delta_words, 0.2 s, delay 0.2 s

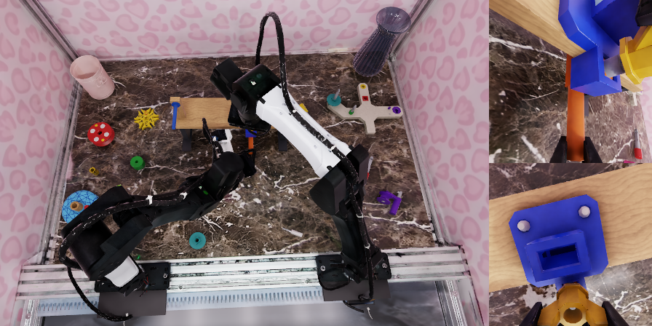R 19 718 384, 5 97 25, 98 0 -21, 51. L 18 792 322, 48 49 73, 71 -70 0, 13. Camera 879, 0 94 34, 100 0 0

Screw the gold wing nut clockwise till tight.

R left 1 down 10 away 1 tipaway 0 close 14 L close 13
